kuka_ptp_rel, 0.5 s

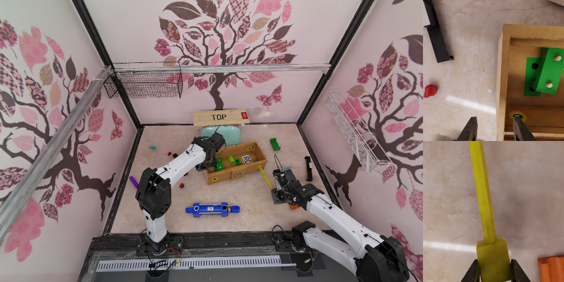R joints 22 54 31 -47 7 12, 191 -250 69, 37 2 -93, 13 -99 3, 31. L joints -37 106 92 -67 -15 -55, 327 105 141, 29 10 -95, 31 -95 -1, 34. Camera -128 71 888, 64 -1 -77, -2 -100 -1

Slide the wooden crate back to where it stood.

R: PTP_REL {A1 -0.20, A2 -0.28, A3 -0.11, A4 -0.02, A5 -0.27, A6 -0.26}
R: GRIP(26.1)
L: PTP_REL {A1 0.03, A2 -0.05, A3 -0.09, A4 -0.03, A5 -0.04, A6 0.10}
L: GRIP(34.0)
